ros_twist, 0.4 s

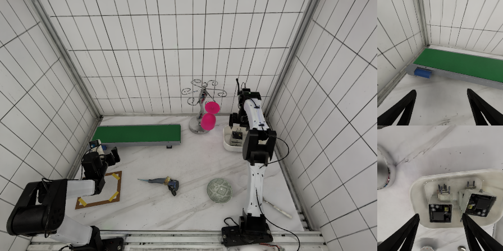R 486 -389 124, 15 -3 -99, -28 -96 -1, 78. L 408 325 111, 93 13 -35, 16 -98 7, 94. Camera -135 -68 860, 67 -4 -74, -9 -100 -2

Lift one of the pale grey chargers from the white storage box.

right_twist: {linear: {x: -0.002, y: 0.002, z: -0.061}, angular: {x: 0.03, y: 0.13, z: 0.00}}
right_gripper: {position: 0.077}
left_twist: {linear: {x: 0.000, y: 0.000, z: 0.000}, angular: {x: 0.00, y: 0.00, z: 0.00}}
left_gripper: {position: 0.094}
